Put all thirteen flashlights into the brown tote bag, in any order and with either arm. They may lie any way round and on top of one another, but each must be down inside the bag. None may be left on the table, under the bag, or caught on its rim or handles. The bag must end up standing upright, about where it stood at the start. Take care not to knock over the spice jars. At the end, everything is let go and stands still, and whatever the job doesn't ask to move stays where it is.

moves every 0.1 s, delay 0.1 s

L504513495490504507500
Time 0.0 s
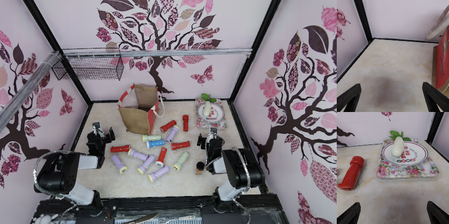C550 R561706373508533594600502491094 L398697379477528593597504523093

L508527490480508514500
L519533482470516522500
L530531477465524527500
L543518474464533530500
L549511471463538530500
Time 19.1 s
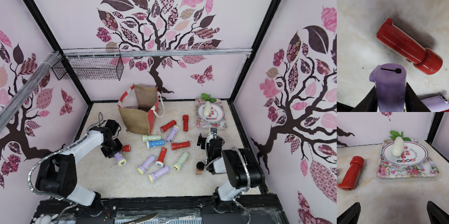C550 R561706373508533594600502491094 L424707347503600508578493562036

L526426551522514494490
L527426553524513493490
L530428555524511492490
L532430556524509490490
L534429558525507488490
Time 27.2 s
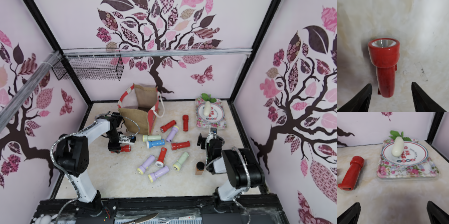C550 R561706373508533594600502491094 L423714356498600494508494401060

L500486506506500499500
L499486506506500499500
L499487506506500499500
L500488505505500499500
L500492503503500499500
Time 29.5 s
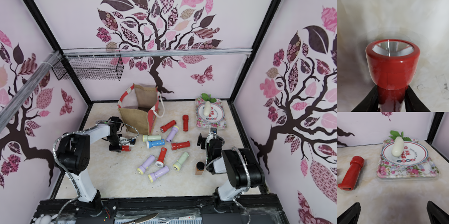C550 R561706373508533594600502491094 L421724359499600502508502400035

L500513494496500500466
L500513493496500500490
L500513493496500500490
L500513493496500500490
L500513493496500500490
L500513493495500500490
L500513493495500500490
L500513493496500500490
L500513493496500500490
L499500489495500500490
L498488486494500501490
L499470490495498501490
L501452494497497501490
L509429513507497500490
L516414523516497500490
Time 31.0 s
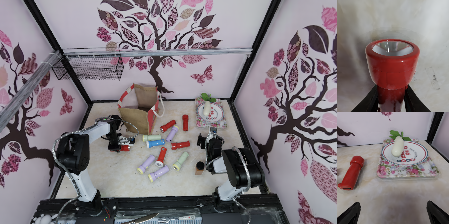C550 R561706373508533594600502491094 L422716359499600499508499400035

L522407527521497499490
L526408526522498498490
L527410526523497496490
L526411528525496494490
L528410534527496491490
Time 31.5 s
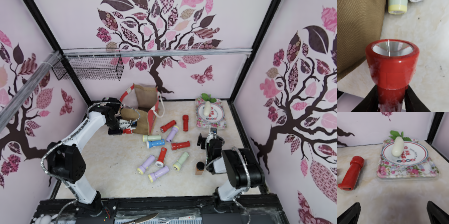C550 R561706373508533594600502491094 L430686372502597525509525403035

L530407539530497489490
L533408549532499485490
L536414558532501482490
L537436573530505480490
L538454583527508480490
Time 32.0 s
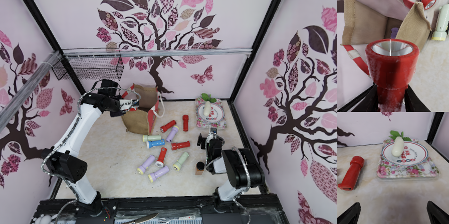C550 R561706373508533594600502491094 L441654389515580558515556418035

L534480586522509482490
L527492588521509483490
L519513578514505486490
L516528569508501487490
L520545544497499489490
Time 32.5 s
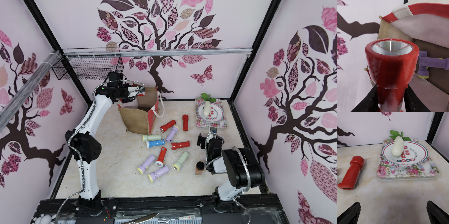C550 R561706373508533594600502491094 L449661420530568566519564426035

L524557524489499489490
L523562502481500488490
L520562489476501487490
L513556485476501487490
L508551485477500488490
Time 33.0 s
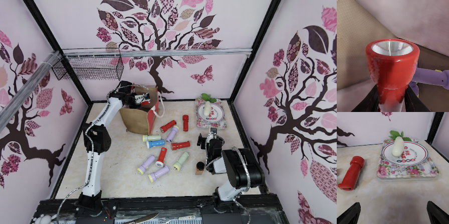C550 R561706373508533594600502491094 L453692425536580549525542413035

L504540490482499490490
L501531496487498492490
L504523500492498493490
L508519502495499494490
L507523501495499496490
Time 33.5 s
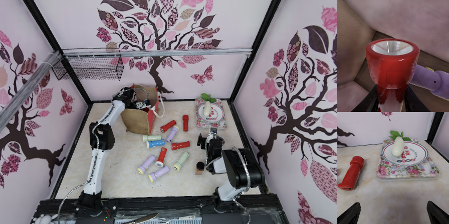C550 R561706373508533594600502491094 L454709422542585532527521406035

L505525501495499498490
L503523499495499499490
L502522498495498500490
L501522496494498500490
L501522496494498500490
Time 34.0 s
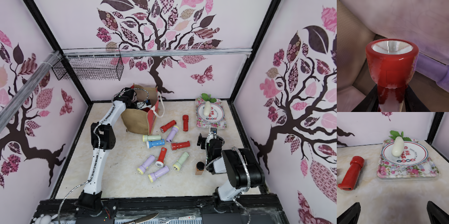C550 R561706373508533594600502491094 L455710423544584532527521406035

L501522496494498500490
L501522496494498500490
L501522496494499500490
L501522495494499500490
L501522494494499500490
L500522493493499500490
